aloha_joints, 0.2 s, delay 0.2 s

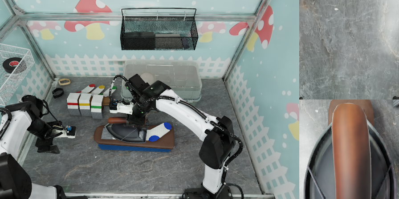R joints 42 105 101 -64 -18 -38, 283 18 205, 5 46 -88, 99 -12 0, 28. L joints 12 83 67 -76 9 102, 234 329 137, -1 -17 -98, -100 -2 1, 84. Camera -114 -30 871, 61 -6 -79, -7 -100 2
[0.216, 1.456, 1.172, -1.325, 0.162, 1.785, 0.89, 0.728, 1.838, 1.761, -1.118, -0.322, -0.671, 0.30]

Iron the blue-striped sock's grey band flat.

[0.216, 1.456, 1.172, -1.325, 0.162, 1.785, 0.89, 0.580, 1.667, 1.507, -1.095, -0.381, -0.822, 0.00]
